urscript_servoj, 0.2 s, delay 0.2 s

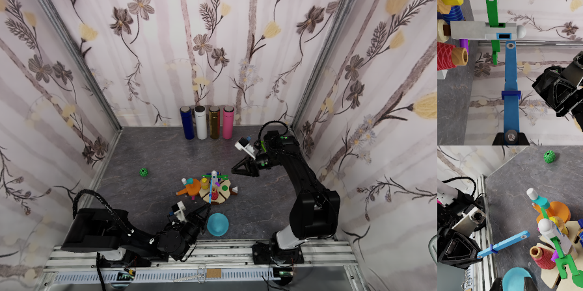R joints 4 88 78 -80 -65 -53, 249 -132 257, -6 90 -42, 82 -19 -54, 17. L joints -89 92 20 76 -57 -88, 136 -25 174, 83 -56 3, -1 4 100, 11. Camera -141 -59 877, 64 -1 -77, -2 -100 0
servoj([0.0648, 1.5274, 1.3609, -1.3960, -1.1304, -0.9258]) # right
rq_move(212) # right
servoj([-1.5609, 1.6084, 0.3491, 1.3267, -0.9994, -1.5387]) # left
rq_move(227) # left

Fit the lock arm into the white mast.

servoj([-1.5342, 1.6429, 0.3556, 1.3454, -0.9633, -1.5287]) # left
rq_move(255) # left
